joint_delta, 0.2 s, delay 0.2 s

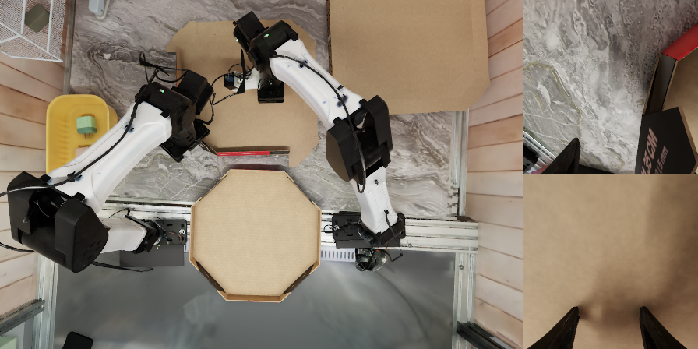R joints 35 139 119 -69 2 -56, 390 -39 15, 1 -1 -100, 100 1 1, 59. L joints -29 102 68 -67 -4 -75, 237 184 48, -14 15 -98, 70 -69 -20, 63. Camera 139 -13 739, 2 0 -100, -3 -100 0

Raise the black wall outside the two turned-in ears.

R505514491514499511501 L516478410679541521502
